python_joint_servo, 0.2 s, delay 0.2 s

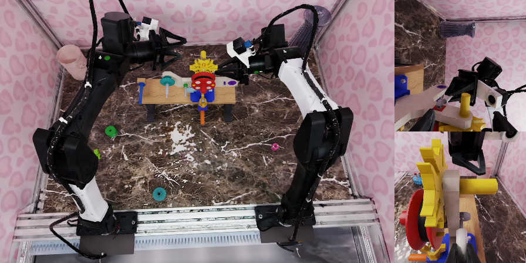R joints 7 118 103 -43 -72 -58, 442 -89 242, 3 97 -25, 100 -3 1, 11. L joints -15 114 105 -18 53 -64, 480 30 305, 29 -92 -27, 4 -27 96, 60. Camera 5 -2 879, 34 -1 -94, -4 -100 0
right.servo_j([0.120, 2.059, 1.803, -0.747, -1.256, -1.010])
right.gripper.move(0.011)
left.servo_j([-0.259, 1.989, 1.838, -0.315, 0.929, -1.126])
left.gripper.move(0.060)

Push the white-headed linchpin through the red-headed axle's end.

right.servo_j([0.141, 2.068, 1.817, -0.742, -1.270, -1.004])
right.gripper.move(0.000)
